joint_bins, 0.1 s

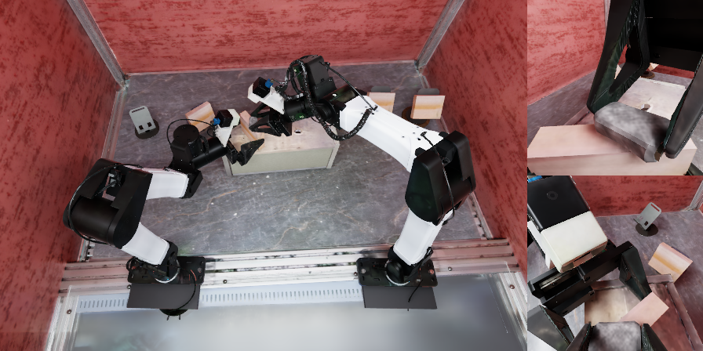R joints 35 104 87 -23 -44 -31, 332 68 232, 5 87 -48, 100 -6 1, 35. L joints -18 89 27 58 37 3, 338 84 184, 56 -83 -6, -83 -56 -1, 87. Camera -138 35 845, 46 2 -89, 1 -100 -1

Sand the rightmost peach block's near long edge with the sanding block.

128 121 118 130 128 128 82 128 127 129 124 128 127 124
